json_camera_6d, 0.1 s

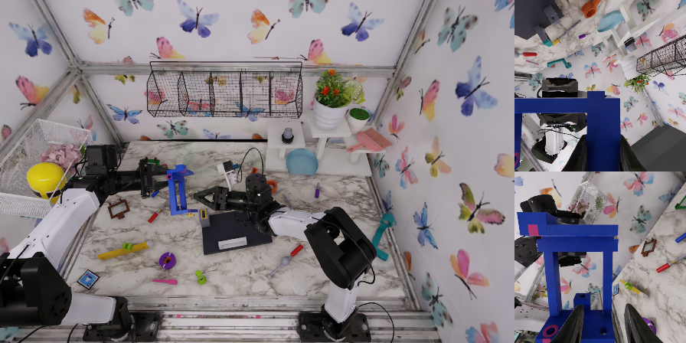R -167 75 764, -99 -10 11, 9 14 99, 38. L -246 16 745, 90 -7 43, -15 -98 16, 28. Camera 881, 1 -63 -77
{"right": {"position": [-0.167, 0.075, 0.764], "rotation": [0.111, -0.985, 0.133, 0.092, 0.143, 0.985], "gripper": 0.038}, "left": {"position": [-0.246, 0.016, 0.745], "rotation": [-0.411, 0.211, 0.887, -0.150, -0.975, 0.162], "gripper": 0.028}}

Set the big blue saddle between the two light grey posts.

{"right": {"position": [-0.168, 0.074, 0.765], "rotation": [0.116, -0.984, 0.132, 0.095, 0.143, 0.985], "gripper": 0.039}, "left": {"position": [-0.246, 0.016, 0.745], "rotation": [-0.411, 0.209, 0.887, -0.150, -0.976, 0.160], "gripper": 0.000}}
